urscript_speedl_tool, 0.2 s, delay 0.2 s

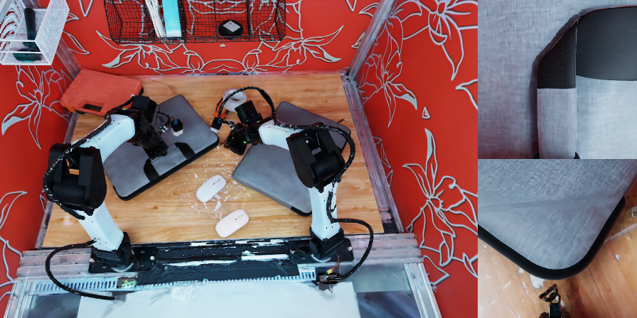R -33 895 545, -57 79 20, 33 0 94, 8. L -258 862 495, 18 97 14, 59 1 -81, 18. Camera 916, 1 88 48, 100 -1 0

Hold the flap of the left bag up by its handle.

speedl(in_tool([0.024, -0.090, 0.018, -0.22, 0.10, 0.20]), a=5) # right
rq_move(255) # right
speedl(in_tool([0.000, 0.000, 0.000, 0.00, 0.00, 0.00]), a=5) # left
rq_move(255) # left
